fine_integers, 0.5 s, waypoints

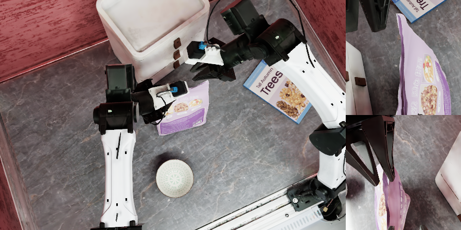R 426 -49 274, 13 73 -67, 97 -23 -5, 21. L 409 34 231, 9 -74 -67, -98 7 -21, 22. Camera 177 136 1018, 22 -11 -97, -40 -91 1
42630,-4912,27446,-19517,-15055,-8111,2130,40878,3434,23111,16345,-19183,9354,2209

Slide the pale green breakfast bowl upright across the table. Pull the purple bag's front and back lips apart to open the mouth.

42635,-2919,26561,-19583,-15209,-7863,2220,40272,2978,25243,15992,-19570,10175,2176
